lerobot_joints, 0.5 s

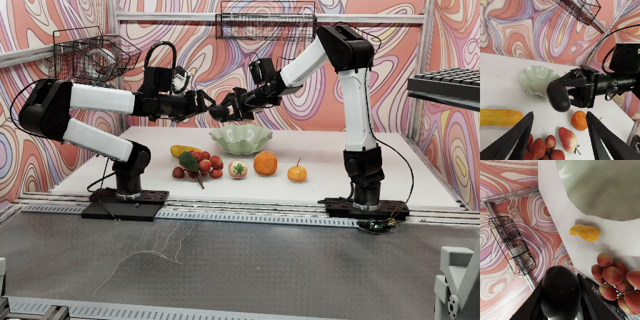R joints 45 103 65 10 -23 95, 314 102 169, 29 85 -44, -42 -30 -86, 41. L joints -33 31 16 3 0 -24, 239 149 204, 82 -53 -21, -42 -81 41, 75. Camera -1072 -108 503, 94 10 -33, 11 -99 0
{"right_j1.pos": 45.4, "right_j2.pos": 103.0, "right_j3.pos": 65.0, "right_j4.pos": 9.6, "right_j5.pos": -23.2, "right_j6.pos": 94.8, "right_grip.pos": 43, "left_j1.pos": -32.6, "left_j2.pos": 30.7, "left_j3.pos": 16.2, "left_j4.pos": 3.1, "left_j5.pos": 0.0, "left_j6.pos": -24.4, "left_grip.pos": 79}

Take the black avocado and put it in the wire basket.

{"right_j1.pos": 45.3, "right_j2.pos": 103.2, "right_j3.pos": 65.2, "right_j4.pos": 11.8, "right_j5.pos": -24.1, "right_j6.pos": 95.1, "right_grip.pos": 0, "left_j1.pos": -32.7, "left_j2.pos": 30.7, "left_j3.pos": 16.2, "left_j4.pos": 2.7, "left_j5.pos": -0.2, "left_j6.pos": -24.3, "left_grip.pos": 78}
